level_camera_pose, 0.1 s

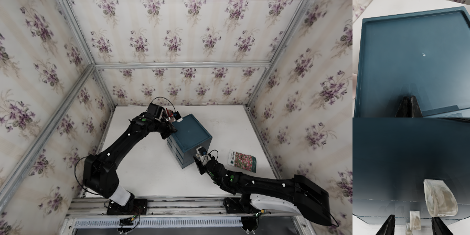R 121 759 360, -42 40 81, 85 -12 51, 42. L -10 657 462, 68 68 28, 37 1 -93, 0. Camera 889, 0 76 65, 100 0 0
R530690340458540581585488551042 L497664366568568528537501407000

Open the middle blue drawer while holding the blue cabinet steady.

R531693341459544580585486551042 L497667365565571526538498408000
